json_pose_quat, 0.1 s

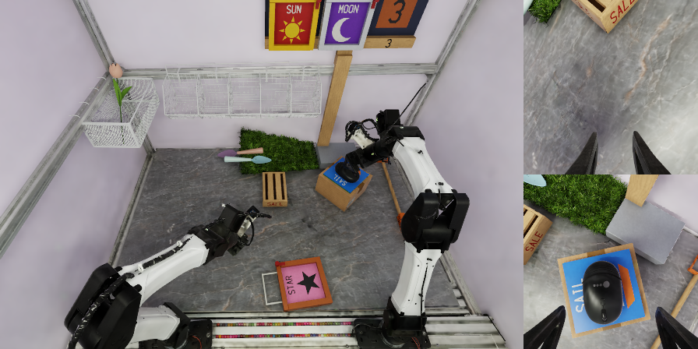R 508 -281 189, 45 22 -87, 49 -87 3, 91. L 278 145 92, 54 -15 -83, -65 -70 -30, 34. Camera -117 64 877, 63 -1 -77, -1 -100 0
{"right": {"position": [0.508, -0.281, 0.189], "rotation": [0.053, -0.934, -0.246, -0.253], "gripper": 0.091}, "left": {"position": [0.278, 0.145, 0.092], "rotation": [0.044, -0.875, 0.384, -0.291], "gripper": 0.034}}

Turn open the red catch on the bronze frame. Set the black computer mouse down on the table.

{"right": {"position": [0.506, -0.276, 0.190], "rotation": [0.065, -0.932, -0.255, -0.250]}, "left": {"position": [0.254, 0.116, 0.088], "rotation": [0.049, -0.858, 0.466, -0.209]}}
